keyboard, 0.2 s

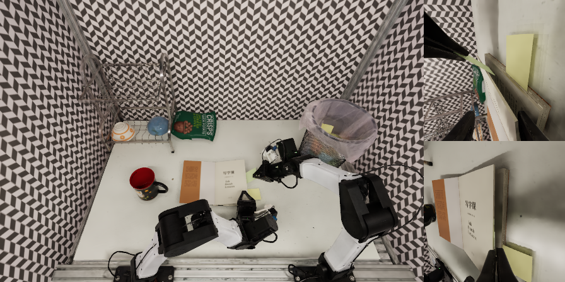R 179 802 471, -63 74 23, 77 64 3, 0. L 123 828 383, 2 32 95, -3 95 -32, 45. Camera 877, 0 77 63, 100 1 0

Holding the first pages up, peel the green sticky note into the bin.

R> x1 L> a13 r15 w1 k1 q6 l13 x11
